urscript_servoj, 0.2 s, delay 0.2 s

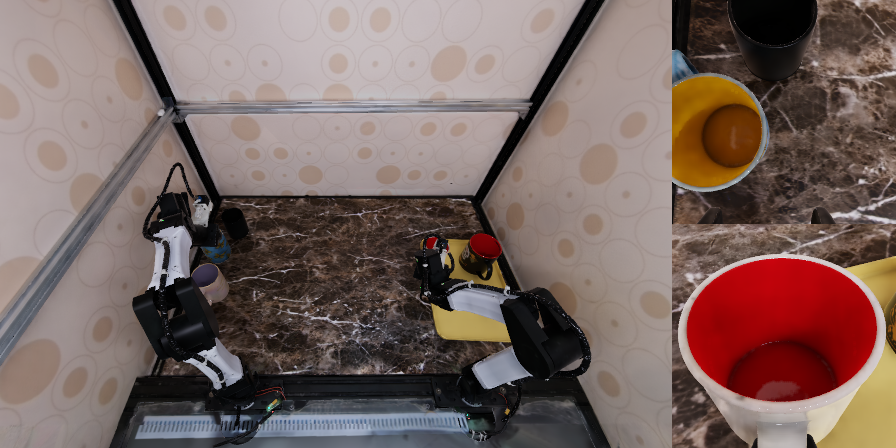R joints 22 87 34 10 38 27, 366 -269 78, 76 -35 -55, -39 -92 3, 15. L joints 25 97 84 -46 15 22, 406 444 183, 56 -3 -83, -3 -100 2, 38. Camera -123 69 885, 63 -1 -77, -1 -100 1
servoj([0.3784, 1.5259, 0.5946, 0.1760, 0.6549, 0.4753]) # right
rq_move(215) # right
servoj([0.4297, 1.6949, 1.4746, -0.8075, 0.2683, 0.3757]) # left
rq_move(151) # left

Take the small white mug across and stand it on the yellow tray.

servoj([0.3042, 1.6305, 0.6695, 0.2727, 0.8152, 0.5175]) # right
rq_move(255) # right
servoj([0.4330, 1.7071, 1.4780, -0.7927, 0.2457, 0.3781]) # left
rq_move(150) # left
